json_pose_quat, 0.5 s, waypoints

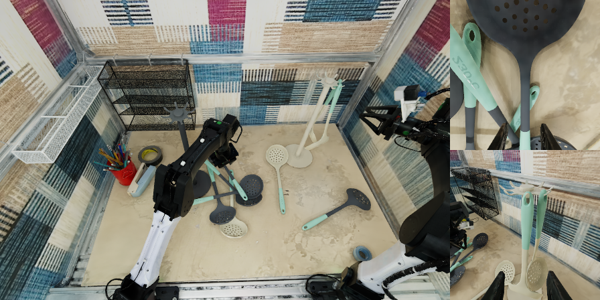R 438 -399 357, 73 67 -13, 68 -73 -1, 39. L 452 46 81, 11 -11 -99, 41 -90 15, 31. Camera -47 57 795, 63 -1 -78, -3 -100 -1
{"right": {"position": [0.438, -0.399, 0.357], "rotation": [0.242, -0.702, -0.272, -0.612], "gripper": 0.039}, "left": {"position": [0.452, 0.046, 0.081], "rotation": [0.067, 0.973, 0.215, 0.044], "gripper": 0.031}}

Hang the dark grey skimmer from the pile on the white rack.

{"right": {"position": [0.438, -0.399, 0.355], "rotation": [0.243, -0.703, -0.271, -0.611], "gripper": 0.040}, "left": {"position": [0.466, 0.039, 0.058], "rotation": [0.081, 0.973, 0.211, 0.052], "gripper": 0.032}}
